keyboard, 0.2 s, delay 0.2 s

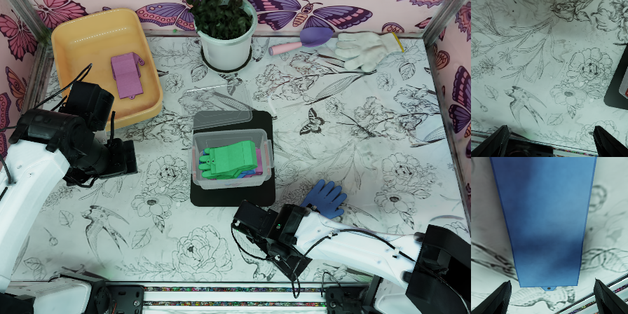R 100 838 104, 2 100 -2, 72 -3 -70, 85. L -258 698 254, -3 99 13, 98 0 22, 88. Camera 864, 1 93 38, 100 -1 0

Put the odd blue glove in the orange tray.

R> d19 r13 w11 i1 L> d29 f5 s6 e4 x1
